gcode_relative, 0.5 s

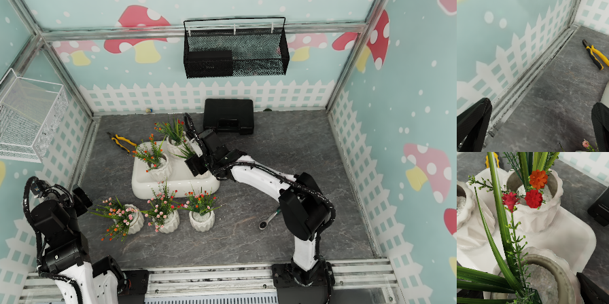R 386 39 160, 56 47 -68, 65 -76 1, 85. L 211 436 232, 77 52 -37, 56 -83 0, 91. Camera -133 -45 957, 56 -3 -83, -4 -100 1

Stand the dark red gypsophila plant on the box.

T1 G91 G1 X0.3 Y0.5 Z-15.8 A0.2 B0.2 C0.2 S63.2
T2 G91 G1 X0.0 Y0.0 Z0.0 A0.0 B0.0 C0.0 S91.6
